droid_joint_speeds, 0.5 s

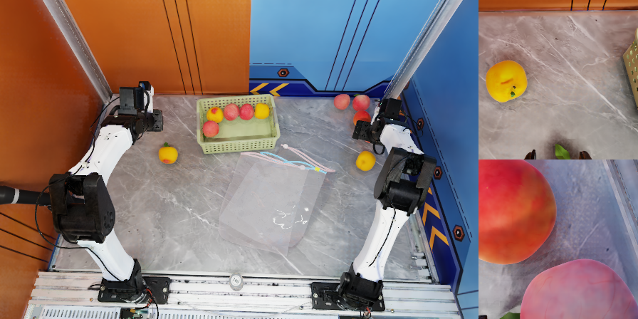R joints -16 135 104 -27 1 0, 550 -465 37, 51 -15 -85, -28 -96 0, 87. L joints -1 105 84 -25 0 0, 503 298 173, 69 -1 -72, -1 -100 0, 27. Camera -99 -11 933, 51 3 -86, 3 -100 -1

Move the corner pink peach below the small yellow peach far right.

[0.03, -0.17, 0.29, -0.45, -0.30, -0.08, 0.06, 0.00, 0.00, 0.00, 0.00, 0.00, 0.00, 0.72]
